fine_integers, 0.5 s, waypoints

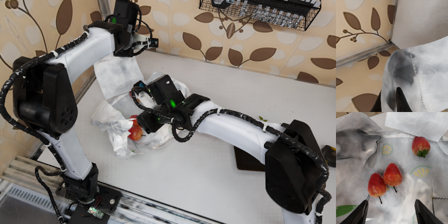R 264 196 125, 28 62 -73, 91 -42 -1, 66. L 471 358 238, 68 41 -61, -62 -14 -77, 13. Camera -117 3 710, 57 18 -80, 30 -95 0
26376,19562,12490,-21944,-13912,-8535,6601,47116,35817,23798,-18555,13047,-4468,1251

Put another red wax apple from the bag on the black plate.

22631,21594,11421,-22089,-14112,-8293,6620,47115,35816,23794,-18567,13036,-4473,0
